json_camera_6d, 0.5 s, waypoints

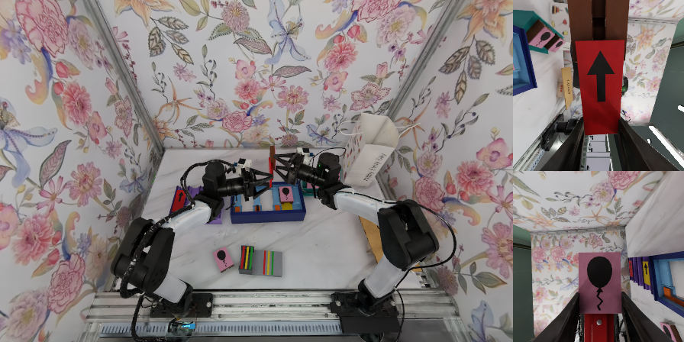R 74 -30 815, -88 -34 32, 0 68 73, 53. L 41 34 753, 98 -15 15, 1 -69 -73, 43. Camera 881, 0 -64 -77
{"right": {"position": [0.074, -0.030, 0.815], "rotation": [0.470, -0.644, 0.603, 0.001, 0.684, 0.730], "gripper": 0.053}, "left": {"position": [0.041, 0.034, 0.753], "rotation": [-0.214, -0.710, 0.671, 0.005, -0.687, -0.726], "gripper": 0.043}}

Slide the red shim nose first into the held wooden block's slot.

{"right": {"position": [0.069, -0.024, 0.809], "rotation": [0.434, -0.659, 0.614, 0.003, 0.683, 0.730], "gripper": 0.041}, "left": {"position": [0.037, 0.028, 0.759], "rotation": [-0.243, -0.705, 0.667, 0.004, -0.688, -0.726], "gripper": 0.030}}
